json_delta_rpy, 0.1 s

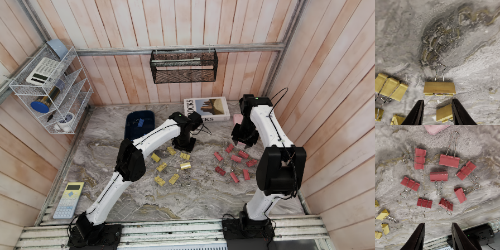R 301 -315 166, -1 1 -100, -49 -87 -1, 34. L 356 -64 54, 8 -3 -100, -37 -93 0, 34. Camera -142 -72 857, 64 -1 -77, -4 -100 -2

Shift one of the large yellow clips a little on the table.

{"right": {"grip": 0.37}, "left": {"position": {"x": -4.4, "y": 5.0, "z": 18.5}, "rotation": {"roll": -0.1, "pitch": -0.5, "yaw": -0.4}, "grip": 0.39}}
